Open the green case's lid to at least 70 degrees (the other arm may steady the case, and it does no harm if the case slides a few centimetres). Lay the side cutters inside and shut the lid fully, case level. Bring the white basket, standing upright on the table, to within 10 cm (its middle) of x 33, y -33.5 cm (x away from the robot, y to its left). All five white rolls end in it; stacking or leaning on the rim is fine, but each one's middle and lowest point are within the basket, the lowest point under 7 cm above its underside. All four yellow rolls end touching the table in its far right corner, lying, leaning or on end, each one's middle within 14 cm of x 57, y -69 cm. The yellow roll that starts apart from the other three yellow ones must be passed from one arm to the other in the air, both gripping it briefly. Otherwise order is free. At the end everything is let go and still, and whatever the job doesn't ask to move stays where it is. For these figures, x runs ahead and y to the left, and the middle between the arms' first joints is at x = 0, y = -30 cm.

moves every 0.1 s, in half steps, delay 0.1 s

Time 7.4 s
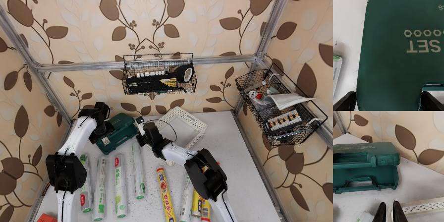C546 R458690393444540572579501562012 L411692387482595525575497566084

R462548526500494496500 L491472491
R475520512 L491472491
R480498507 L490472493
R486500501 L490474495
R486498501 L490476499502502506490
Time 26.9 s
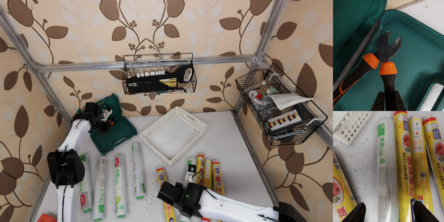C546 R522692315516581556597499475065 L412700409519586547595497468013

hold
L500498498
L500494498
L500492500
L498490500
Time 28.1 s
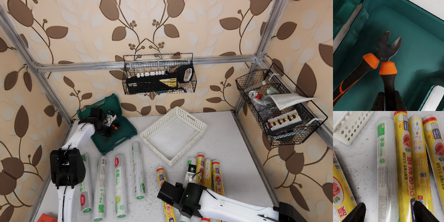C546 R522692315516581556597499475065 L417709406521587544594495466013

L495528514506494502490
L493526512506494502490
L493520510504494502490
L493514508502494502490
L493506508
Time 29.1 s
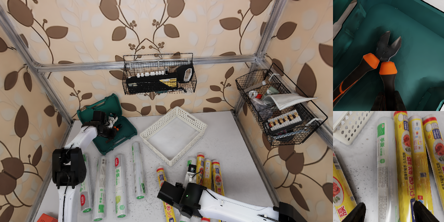C546 R522692315516581556597499475065 L417714408519586547595497468013

L498506502
L500506500
L500506500
L500506500
L500506500
L500506500
L500506500
L500506500
L500506500
L502506500
L502506500500502500516
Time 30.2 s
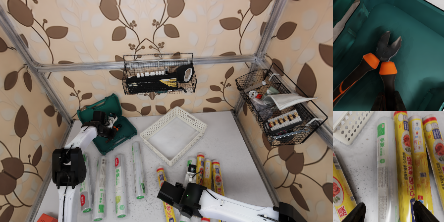C546 R522692315516581556597499475065 L417714408518586548595497469013

L500506500500502500516
L500504500500500500513
L500510494
L501514488494500500500
L501514488494500500500
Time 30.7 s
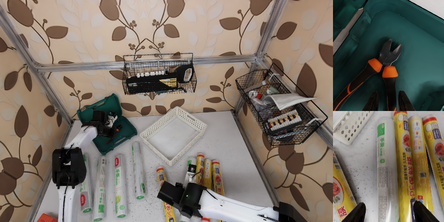C546 R522692315516581556597499475065 L417713410518585550595498468028

L501484486494500500500
L499454484494500500500
L491408487499504510500
L486366493509510523500
L478362495517516539500
L468370492523520552500
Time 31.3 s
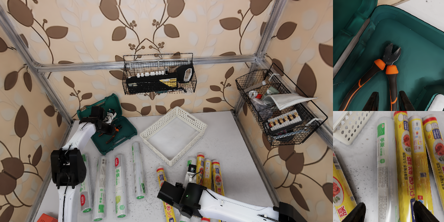C546 R522692315516581556597499475065 L416704410515585550594503466028

L466382494528522560500
L466398500530524564500
L462408505532524566515
L459408513536524569515
L459400515538524569508
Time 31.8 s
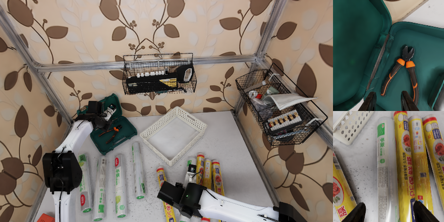C546 R522692315516581556597499475065 L411689409496580560581538455038

L461388519542526569500
L462378526544526567500
L464374528544524567500
L464378534540522561500
L466384536536518555500
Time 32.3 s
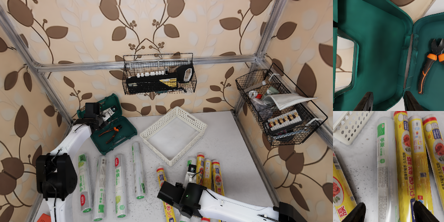C546 R522692315516581556597499475065 L405678413480561577548575454042

L472400534529512540500
L472414532522506528500
L474430524517502515500
L477450517513498509500
L480486507506498504500
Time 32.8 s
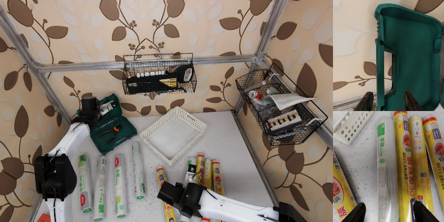C546 R522692315516581556597499475065 L403664419478546586532587461042

L484502503
L484502503
L484502503
L484502501
L490502501
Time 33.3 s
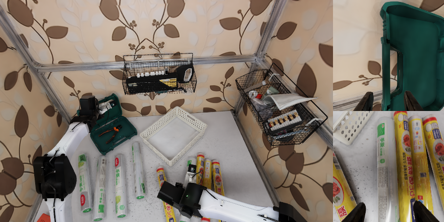C546 R522692315516581556597499475065 L402664419477546586531587461042

L496502500
hold
L502506498
L502506498
L502506498
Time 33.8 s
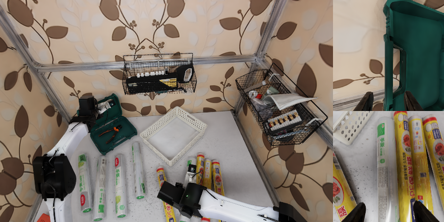C546 R522692315516581556597499475065 L400664419476545586531587463042

L502504498
L502504498
hold
hold
hold
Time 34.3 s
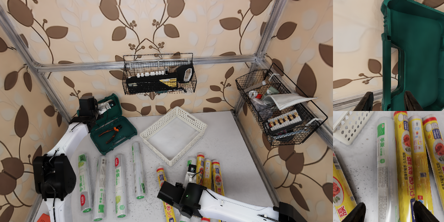C546 R522692315516581556597499475065 L400665419476546586531587462042

L497506522502500502500
L489516543504500504500
L484522565506500504500
L479520573508500507500
L486510555508498505481
L498510534502500502481
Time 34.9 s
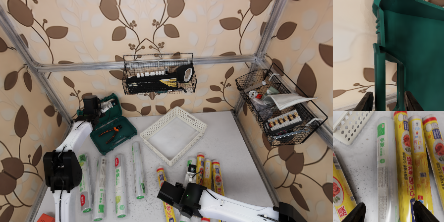C546 R522692315516581556597499475065 L399670429474543586529589464039

L525512488494500496488
L549518457491502491489
L567532430487500487489
L582544411479500481490
L595562404474502476490
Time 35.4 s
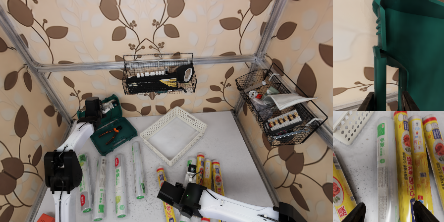C546 R522692315516581556597499475065 L401671426472541587528590466036

L603580403470504474490
L603604405468506472490
L598628406464504468490
L592654410458504463490
L592680410452504461490
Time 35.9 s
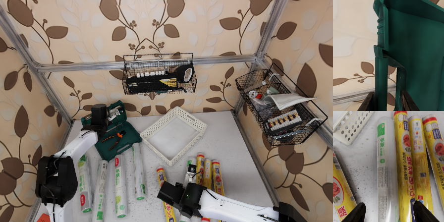C546 R522692315516581556597499475065 L413670411473542587533589467033

L586704413445506460491
L580730415434510468500
L564734412430512473500
L552744407425512477500
L545748401423514485500
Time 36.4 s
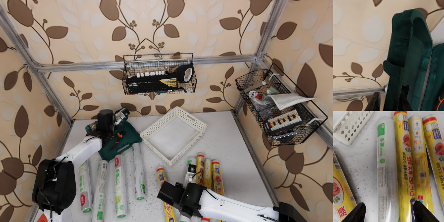C546 R522692315516581556597499475065 L423673407480543588547583470023

L539750394423514489500
L534734386422512493512
L522710379426510497512
L502634384440502502507
L500500500500500500500
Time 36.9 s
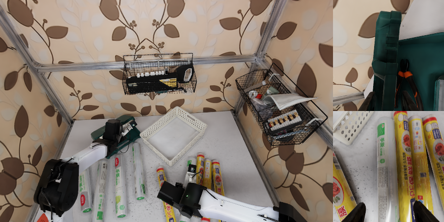C546 R522692315516581556597499475065 L433690398491556582548575454035

L500500500500500500500
L498468530514498499500
L494470524512498499500
L493474518508498499500
L493476516508498501500
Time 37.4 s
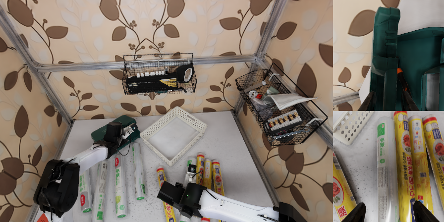C546 R522692315516581556597499475065 L434693396492559580548573451035

L493478516506498500500
L491478515506498500500
L493480514506498500500
L493490508
L494492506
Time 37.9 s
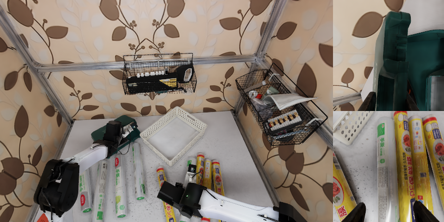C546 R522692315516581556597499475065 L434691397492558581548574452035

L496490506
L496490504
L496490504
L490484503500496500530
L484480503498496502530
L487500491488494505516
L491528477478494507500
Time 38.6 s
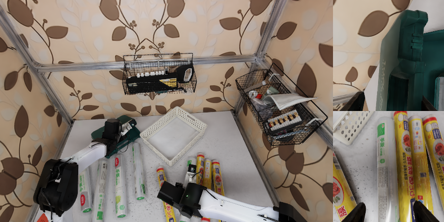C546 R522692315516581556597499475065 L432688399490557582548575454064

L494544472474492506500
L496560466472492504500
L502566464474494500500
L510570463474496498500
L512556469478500497500
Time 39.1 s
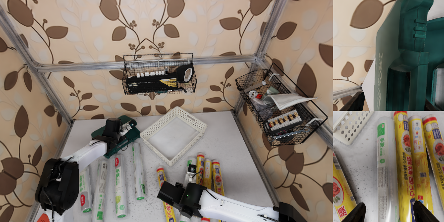C546 R522692315516581556597499475065 L429692397485563576548572450065

L514546473482500497500
L516534475486502497500
L516530477488502497500
L517530479488502497500
L515530479488502497500
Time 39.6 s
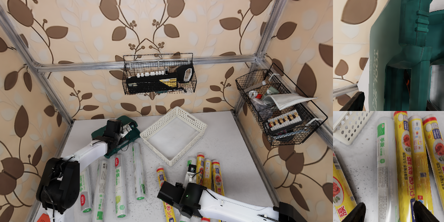C546 R522692315516581556597499475065 L429694396484566574549570448065

L515528481490502499500
L513524485492504499500
L511520487494504500500
L509516491
L502508494
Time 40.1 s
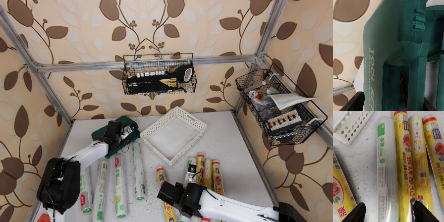C546 R522692315516581556597499475065 L430698393485569571549568445065

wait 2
L500496502
L500496502
L500496502
L500496502
L500494502
L500494504
L500494502
L500494502
L504506494498500498500
L509518487496500496500
L514518475496502496500
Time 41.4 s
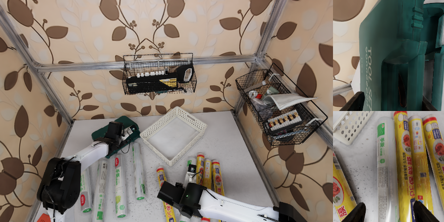C546 R522692315516581556597499475065 L430699393485569570549567444065

L516514465496502496500
L517486459
L517454461
L513422457506498494500
L511414453506498496500
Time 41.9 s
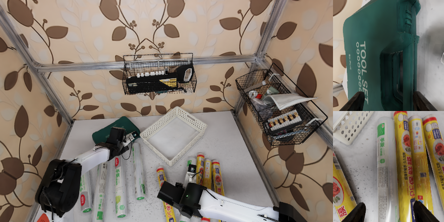C546 R522692315516581556597499475065 L433703386487573568549564441065

L505430454
L501452458
L496476470
L493490478496496502500
L493492484
